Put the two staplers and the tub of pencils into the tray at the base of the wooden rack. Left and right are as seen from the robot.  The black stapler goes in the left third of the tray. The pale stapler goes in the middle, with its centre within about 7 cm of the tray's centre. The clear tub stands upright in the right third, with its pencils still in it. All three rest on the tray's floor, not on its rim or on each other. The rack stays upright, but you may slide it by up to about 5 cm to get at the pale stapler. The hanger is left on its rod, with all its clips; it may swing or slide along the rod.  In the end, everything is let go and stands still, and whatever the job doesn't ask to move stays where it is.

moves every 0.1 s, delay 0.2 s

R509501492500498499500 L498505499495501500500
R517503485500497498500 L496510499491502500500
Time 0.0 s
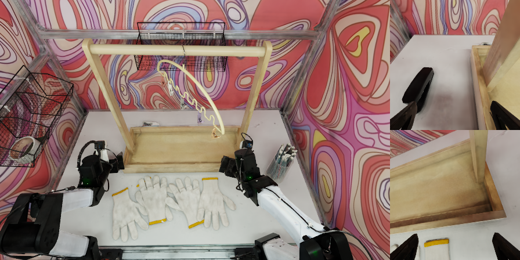C550 R537693366488564576595529490093 L405699382493538592600502507093

R528502477501495497500 L492507501488503500500
R532500474503494496500 L487499506489503501500
R529500476503493496500 L487494507491503501500
R527501478504491495500 L487493507491503502500
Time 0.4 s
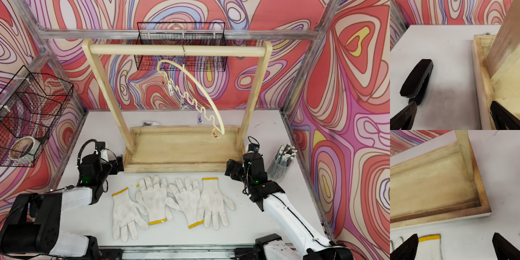C550 R544693362489563577595528490093 L403703381493547588600502507093

R528501479504490494500 L485494507490503503500
R527500480504490494500 L484493508491503503500
R527497483506491492500 L483494509490503503479
R527497487506491491500 L482500508488504503479
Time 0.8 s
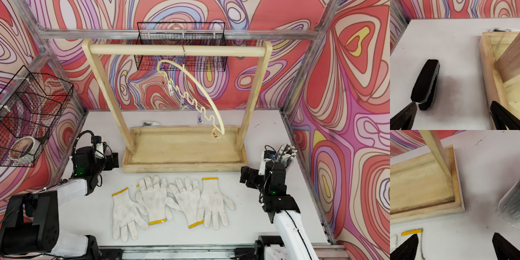C550 R558692356492559580597525491093 L398701384493555584600503506093

R525497489506492491500 L483503508487504503489
R527497494506492490500 L483507507486504502492
R527498497506492490500 L485509506486504502492
R527499499505492490500 L487510506486504502500
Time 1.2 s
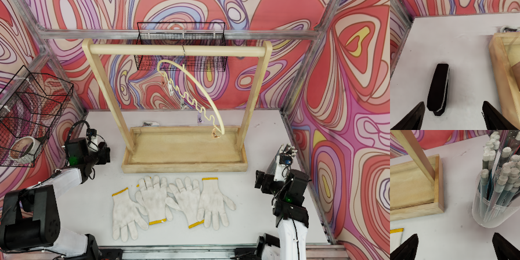C550 R571689351498554584598517492093 L392699387492562578600507505071

R521498502506492491500 L489509504488504502500
R516494506506491492500 L491507503490503501500
R512491508507492492500 L493506503492503501500
R511491509506493493500 L494505504494502501500
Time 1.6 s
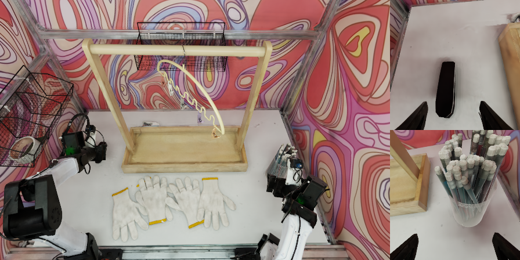C550 R582691350501554584599510492093 L388701390492571570600509502065

R511488509507494493500 L495503504495502501500
R510487509506495494500 L494502504496502501500
R510485509507496494500 L494500505497502501500
R509485509506496495500 L493500505
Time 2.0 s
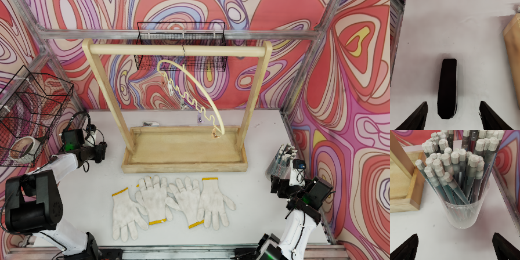C550 R586694350500554584600507496093 L386703390493575566600509500065

R509487508506496495500 L494500505498501501500
R509487508505496495500 L495501505497501500500
R506487507505497496500 L496499505
R504487506505497496500 L496498504
